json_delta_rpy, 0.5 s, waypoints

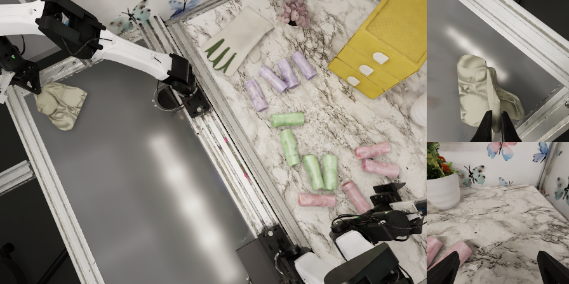R 365 -317 99, 96 -11 -27, -11 -99 1, 86. L -412 493 93, -12 -38 -92, -62 75 -23, 9. Camera -107 -64 881, 11 19 -98, 87 -49 0

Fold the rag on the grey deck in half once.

{"right": {"position": {"x": 0.0, "y": 0.0, "z": 0.1}}, "left": {"position": {"x": 3.9, "y": -5.5, "z": -11.7}, "rotation": {"roll": -3.1, "pitch": -1.9, "yaw": 0.0}, "grip": 0.00}}
